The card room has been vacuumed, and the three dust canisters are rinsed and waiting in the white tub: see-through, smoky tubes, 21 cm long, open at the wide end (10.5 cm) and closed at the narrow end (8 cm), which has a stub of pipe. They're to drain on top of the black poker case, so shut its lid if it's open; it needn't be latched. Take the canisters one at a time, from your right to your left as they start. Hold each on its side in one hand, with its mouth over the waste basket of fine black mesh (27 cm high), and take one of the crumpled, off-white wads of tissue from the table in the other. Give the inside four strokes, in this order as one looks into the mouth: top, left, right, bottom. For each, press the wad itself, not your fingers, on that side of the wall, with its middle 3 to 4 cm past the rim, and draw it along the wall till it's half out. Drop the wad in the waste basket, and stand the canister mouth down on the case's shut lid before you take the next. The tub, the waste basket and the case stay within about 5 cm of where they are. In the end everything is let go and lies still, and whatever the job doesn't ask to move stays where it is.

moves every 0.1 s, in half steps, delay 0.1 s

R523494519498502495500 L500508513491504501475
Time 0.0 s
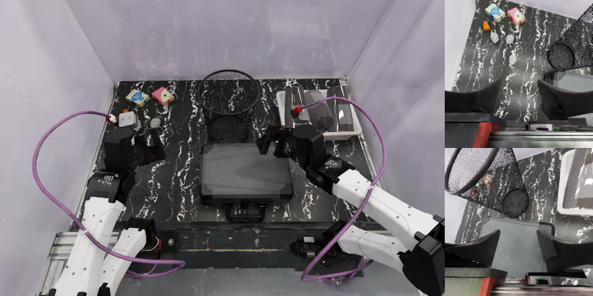C559 R537671361464543583590539519091 L437666352495552585598486514091

R546488538493502491500 L500518523482508502475
R565480556490502486500 L500524534475512504482
R551470548496500488500 L502510530482512504500
R544466542498496489500 L502506529483514505500
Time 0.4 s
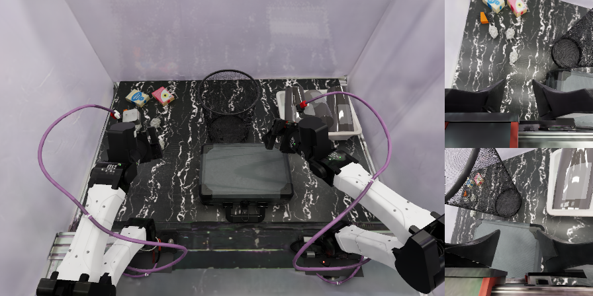C559 R547671368471549582592536511091 L437672356496564577598489514067

R548474539496496488500 L500508528483514505500
R561474548493498485500 L496510535480514503500
R556474544496500488500 L496512528482512502500
R554474539497496486500 L497516526482512504500
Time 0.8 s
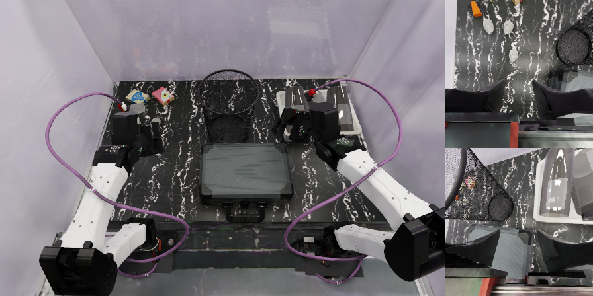C559 R556670374475554580594532508091 L436676360498572569599492511067

R554476539494494487500 L497516526482514504500
R568474548493498485500 L496520535477514504500
R557476542496498488500 L496518528482512502500
R555478537496496488500 L495522526480512501500
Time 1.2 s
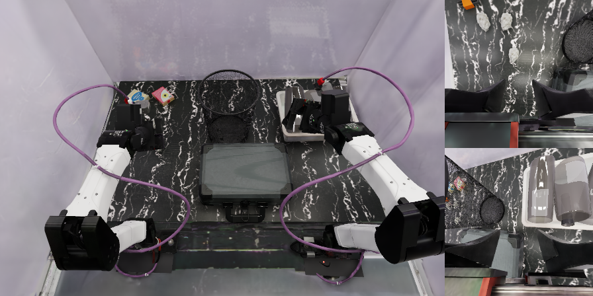C559 R565668381480560578596527504091 L436681365499580560600495508067

R557480536494496487500 L493522525478514501500
R572474548495498485500 L491524535476514502500
R560476539496498488500 L492520527480512501500
R560480535496496488500 L492526521478512503500
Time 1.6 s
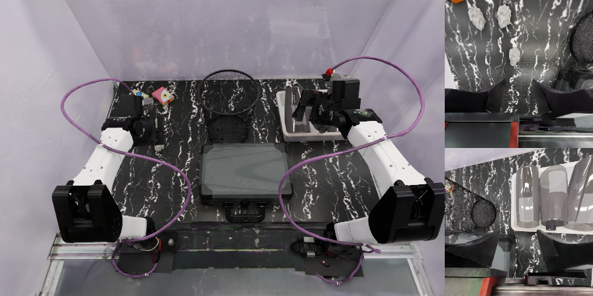C559 R575667387484564575597522502091 L434687370501586550600497504067

R560482535494496487500 L491528520476512502500
R573478544494498487500 L488532528473512503500
R561480537496498488500 L491530520478512503500
R562484533494498487500 L491532514476512502500
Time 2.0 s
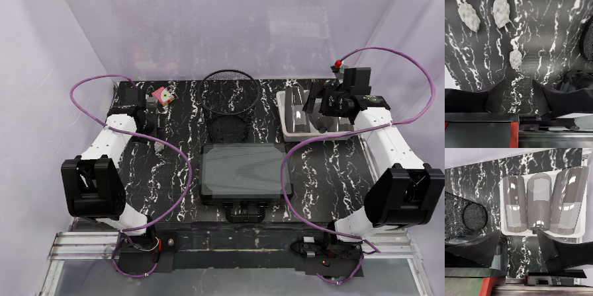C559 R585667393489568573598517499091 L433693374501592539600499501067

R563486531493496489500 L488530515476512502500
R576482543494496487500 L486534527471512502500
R565484532495498490500 L488530517476510502500
R564490530493498489500 L491518501483508500500
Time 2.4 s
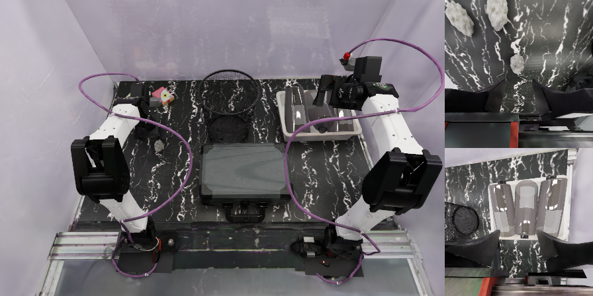C559 R596666399493571570599513497091 L432699379501596529600500496067

R562492529493496489500 L494500487492506499500
R575490540494498487500 L495488492
R567492533496500488500 L496488494
R566502530494500487500 L496488494
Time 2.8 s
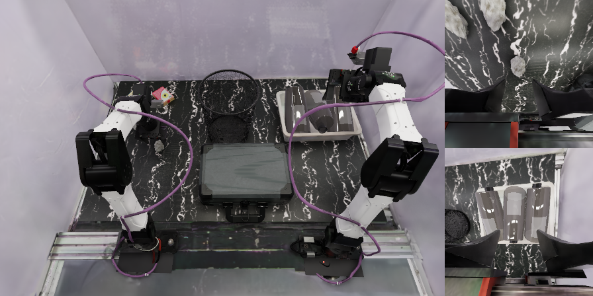C559 R606667405497574568600508496091 L431700378501597525600500495067

R562506533494500487500 L497488497
R572506541495502485500 L500488500
R568506535497504486500 L502490501
R549514529497502490500 L504492501
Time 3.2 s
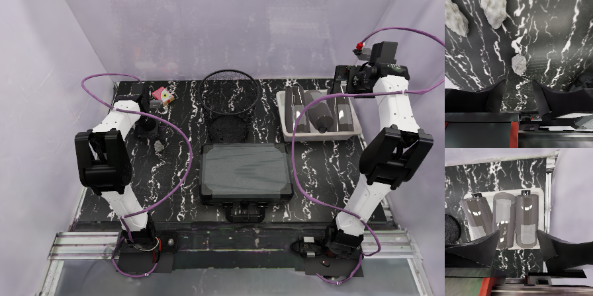C559 R614670411500576565600504495091 L431700377502597524600500494067

R529514525498500493500 L502494501
R518510528500498494500 L502494501
R516510527502500494500 L501494503
R515506524502500494500 L501494503
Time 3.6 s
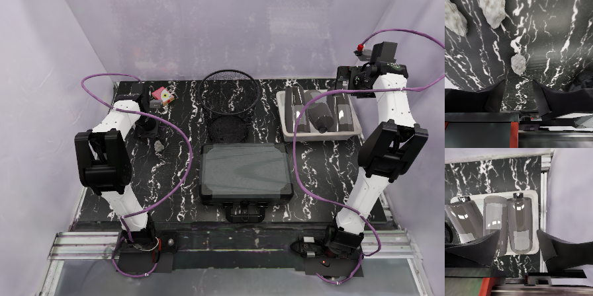C559 R617675414501578563600503495091 L431699377502597524600499494067

R513500524504500495500 L501496503
R512494526506500494500
R512492526506498494500
R512492526508498495500
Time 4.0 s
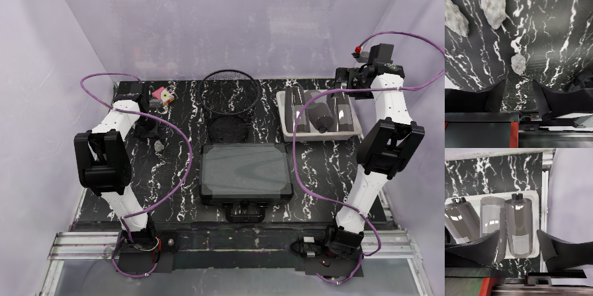C559 R617678415501579562600503494091 L431699377502597525600500494067

R511490528508498495500
R511488523508500495500
R511484521508500495500
R510480519508500495500
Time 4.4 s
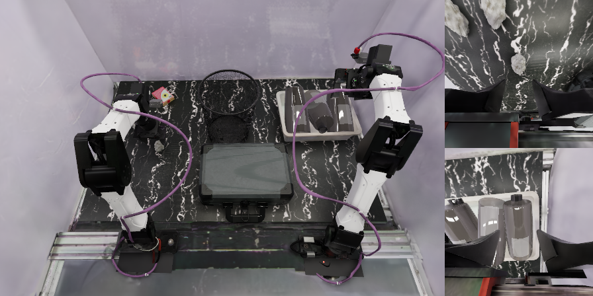C559 R618680417501579561600503495091 L431699377502597525600500494067

R510478519508500495500
R510478519508500495500
R508480518508500495500
R508484514506500494500
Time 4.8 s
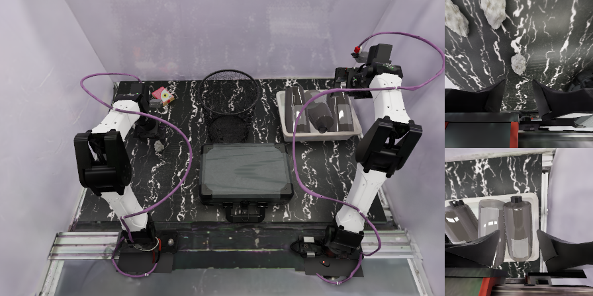C559 R618678418501578563600503495091 L431699377502597525600500494067

R505490508506498496500
R502494505
R501496503
hold
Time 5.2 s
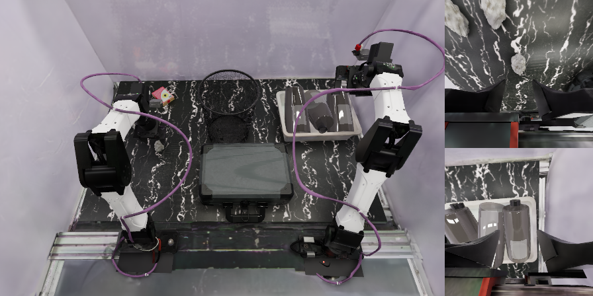C559 R619677419503576565600501495091 L431699377502597525600500494067

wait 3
R499500496
R499500496
R499500496
R499500496
R499500496
hold
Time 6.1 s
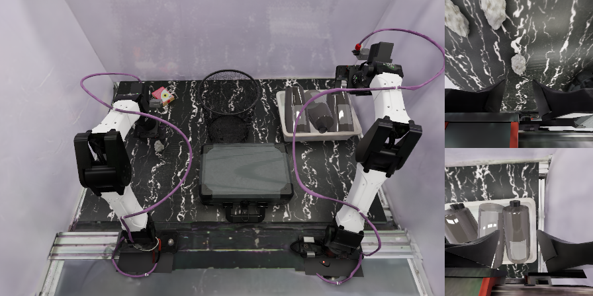C559 R619677419503576565600501495091 L431699377502597525600500494067

hold
R501496498
R501496498
R497516520502492511500 L496528501497488503500
R495534537503486522500 L494550500496478505500
R494540545504482525500 L494560500495474507500
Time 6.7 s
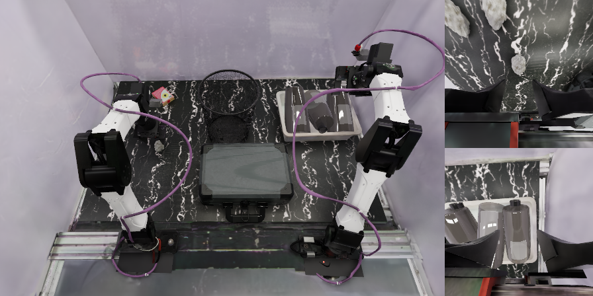C559 R619677420500575566600503497091 L431699378501596527600500497067

R490554545502486524500 L494574500494480506500
R479558533497490520500 L494580500492486505500
R471544532498492516500 L497576503492494504500
R476524530502494511500 L498562499492496504500
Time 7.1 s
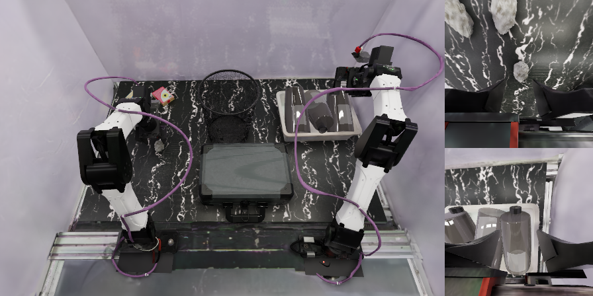C559 R619685425491575565599511501091 L430705381497596528600501505067

R481518529501498509500 L503548492491500501500
R484522526502498507500 L505538487492502499500
R483524528500500506500 L506534483490504498500
R482534525498498506500 L507536481490504498500
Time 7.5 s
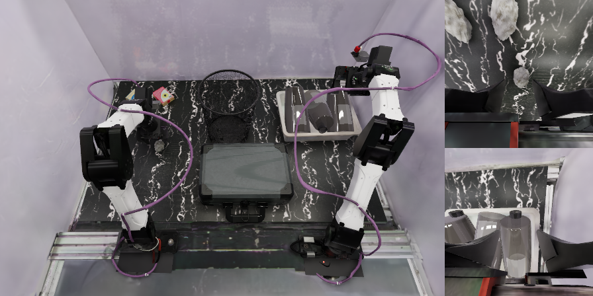C559 R620685427491574566599511501091 L429707382497596529600502506067

R482534527498498506500 L508536479488506498500
R480532525 L508536477489506496500
R482526519499498504500 L508536477489506496500
R486520514499496502500 L508536477488506498500
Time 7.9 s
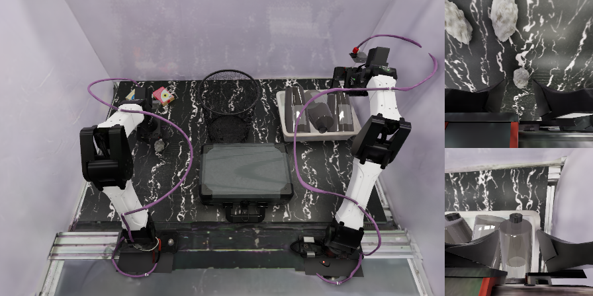C559 R620688430490574566599512501091 L430707383497595530600501506067

R485516512 L506534477488506498500
R485514512 L506534479488504498500
R485514512 L506532479488504498500
R485514512 L503522486492504499500
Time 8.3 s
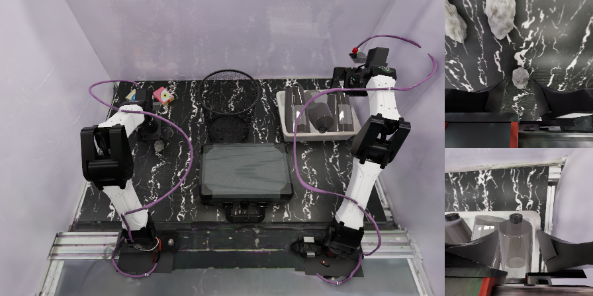C559 R620688430490574566599512501091 L430710381499596526600500505067

R485514512 L503510492
R485514512
R488512510
R492506505
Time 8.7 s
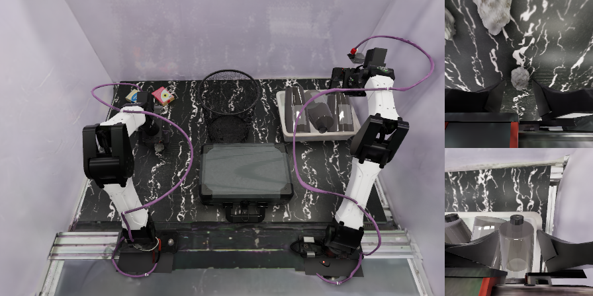C559 R618690430490575565599512502091 L430712380499597524600500503067

R497496503
hold
hold
R500498500500500500460 L500498500500498500460
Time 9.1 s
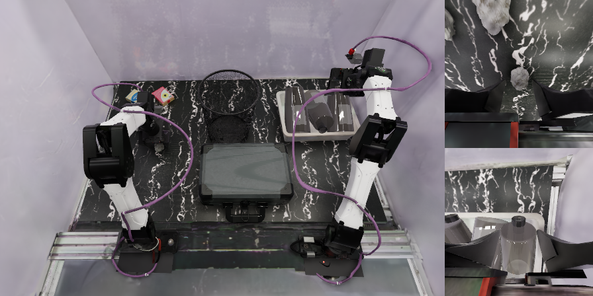C559 R618690431489575566599512503091 L430712380499597524600500503067

R502498501500500500460 L500498500500498500460
R502498501500500500460 L500496500500498500460
R502498501500500500460 L500498500500498500471
R501500498500500500460 L500498500500498500475
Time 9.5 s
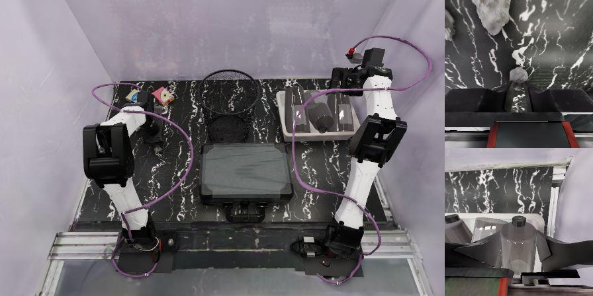C559 R618690431489574566599512503077 L431712380499597524600500503026

R501500496500500500460 L500498500500498500475
L500498500500500500475
R502452488505500498490 L499452508504500499490
R505406481511500498490 L499406515509498499490
R507372470515500495490 L513366517517500494490
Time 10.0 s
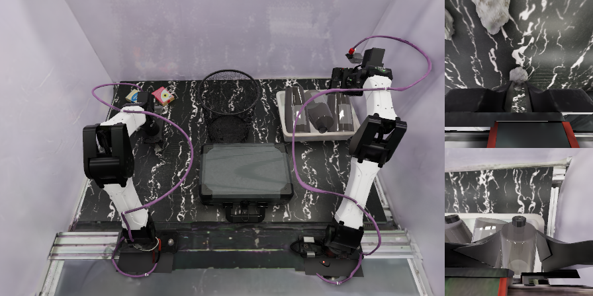C559 R618690431489574566599512503077 L431710379499597523600500503026

R504336465519500494490 L527338518524500487490
R506344472522500493490 L526372505519502488490
R510336465524500494490 L536382500523504485490
R515346452518500496490 L541392498525506484490
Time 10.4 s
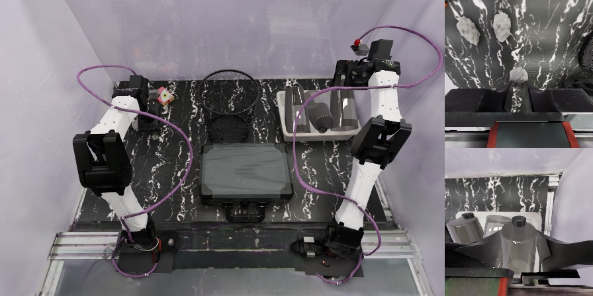C559 R617674429489570571599511504077 L433690383503593536600496502026

R516346431514502507490 L550386503533506480490
R516336414515504516490 L557370514542508477490
R509370422510504514490 L543396518537506481490
R482374421509506527490 L542406520537506480490
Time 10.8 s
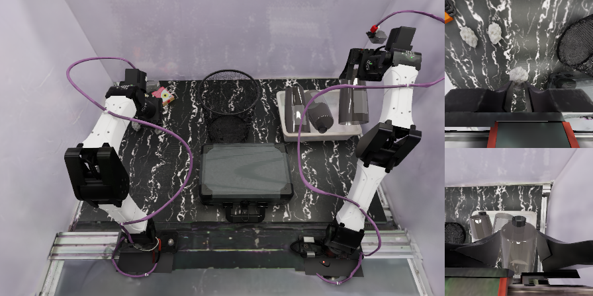C559 R620657422487565575599515504077 L440676382512587547599488497026

R455378426510506538490 L545416523537506480490
R427396437506506547490 L551412525542508477490
R411406453505506551490 L555404524547508477490
R422428469503508546490 L545414523542508479490
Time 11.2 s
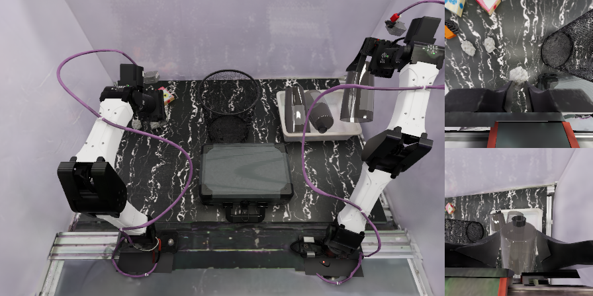C559 R614642415480558579595530502077 L446667383521578559598480492026

R419444483500508547490 L544414527541506481490
R408452494499508549490 L543416528541508481490
R413452498501506543490 L540426525538508482490
R411436504508506541490 L543420522541508481490
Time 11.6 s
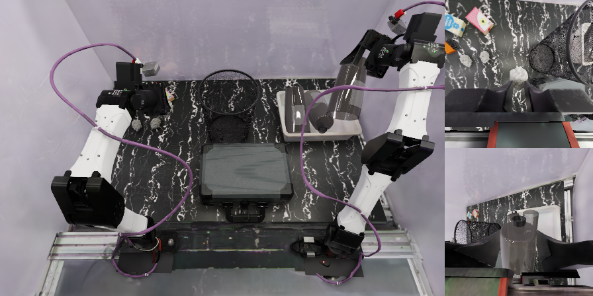C559 R603639415471556578586550496077 L452658385528567569596474486026

R411420506512508543490 L545412523544508480490
R421422505513508539490 L542416524541508481490
R416420510513510541490 L549412524544508480490
R414422513512510543490 L551410525545508480490
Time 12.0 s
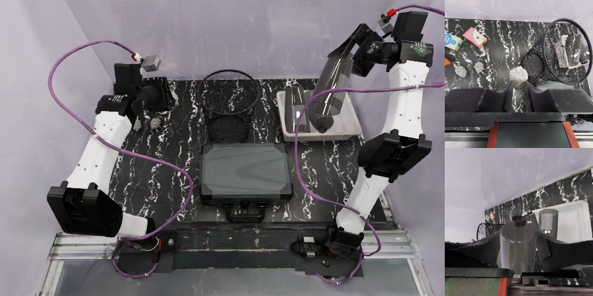C559 R592634417465549580576565494077 L458649387535554577593470479026

R424428515512510538490 L547418523541508481490
R423428519511512540490 L549412524545506480490
R423426523512516543490 L549408529548504479490
R437430520510516538490 L542420524543502482490
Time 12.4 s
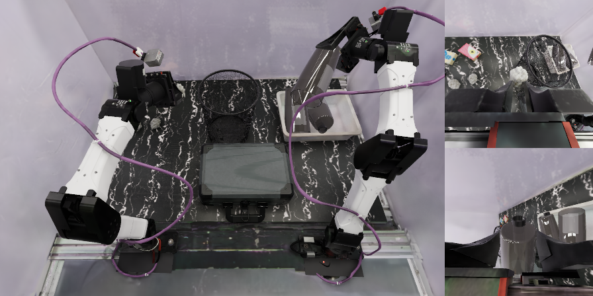C559 R580630421459541581562578491077 L465643389541540582590467471026

R433428520512516538490 L550422527543502482490
R430424521513516539490 L550424531545502482490
R435430521513516539490 L549430529543500482490
R431444526512514538490 L554432528543502482490
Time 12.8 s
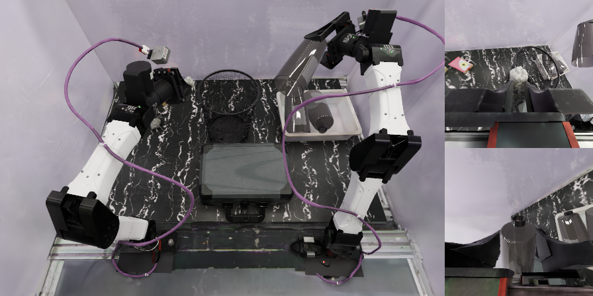C559 R568626425456534583547588489077 L474637391547525584586465462026

R429452532511514540490 L554434528544500480490
R429458538511516540490 L557436529544502480490
R451462529511514529490 L541448528534500483490
R449468530512512530490 L539452527532500482490
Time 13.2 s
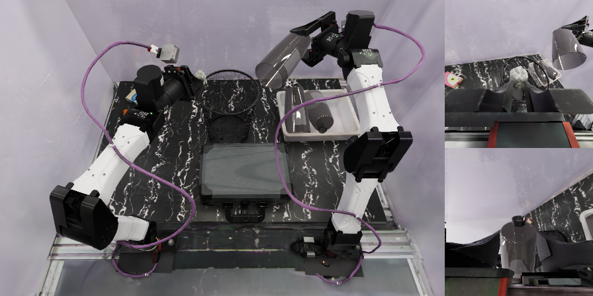C559 R556624429453526584531594488077 L484632393552509585581465453026

R445478535512512530490 L540454523534498483490
R437492543512512532490 L550454520537500481490
R439494538511510528490 L544458518533500484490
R445498535512508526490 L536458517531500486490
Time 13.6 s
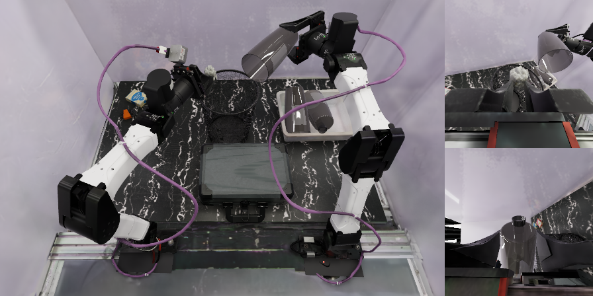C559 R546623432452517586519598491077 L492630394555497583578466447026

R461502532511510523490 L526456516529498485490
R470500530511512521490 L523458513526498486490
R473498526510510519490 L521466512524498487490
R477496523509510516490 L516472510521498489490
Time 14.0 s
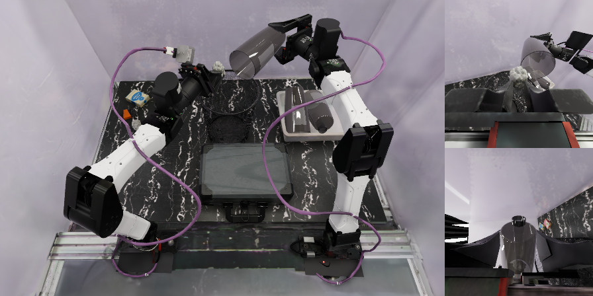C559 R539625435451511587510599493077 L497627395556488582575467443026

R480496520508508514490 L511476510519498490490
R487498519507508511490 L509478510516498491490
R488500517507508511490 L507478509516496491490
R488502517507508511490 L508480507514496492490
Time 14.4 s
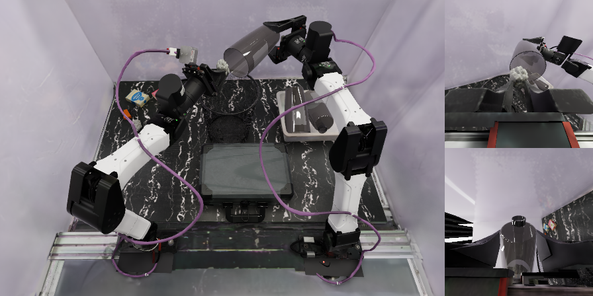C559 R535624437451507587505600495077 L500625396557482580574468441026

R486502516507508511490 L510480508514498492490
R489504513505508508490 L505484508511498493490
R496504511504508506490 L501486509511496493490
R502504511503508503490 L497486508508496495490
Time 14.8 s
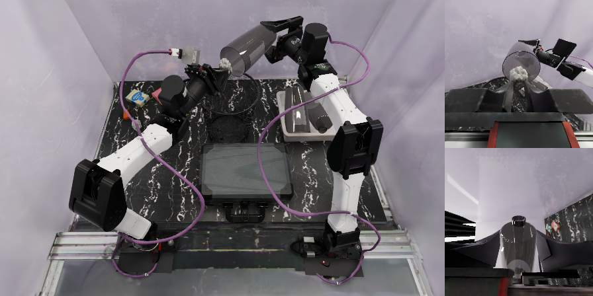C559 R533624438451504587502600496077 L501625396557480580573469440026

R505502510503508503490 L496484505508496495490
R505504510503508503490 L495488507508496496490
R505504510503508503490 L495488507506496496490
R504504508501506503490 L496492505506496496490
